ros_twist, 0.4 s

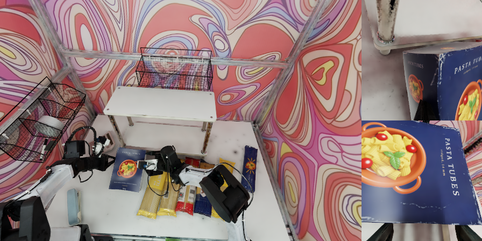R 345 112 102, 35 84 -42, 81 -5 58, 71. L 333 268 123, 55 -52 -66, -34 -85 40, 0. Camera -61 -64 861, 68 2 -74, 5 -100 2

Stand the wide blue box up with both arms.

right_twist: {linear: {x: -0.088, y: 0.014, z: 0.076}, angular: {x: 0.02, y: -0.64, z: 0.01}}
right_gripper: {position: 0.070}
left_twist: {linear: {x: -0.074, y: 0.004, z: 0.025}, angular: {x: -0.01, y: -0.17, z: 0.03}}
left_gripper: {position: 0.000}
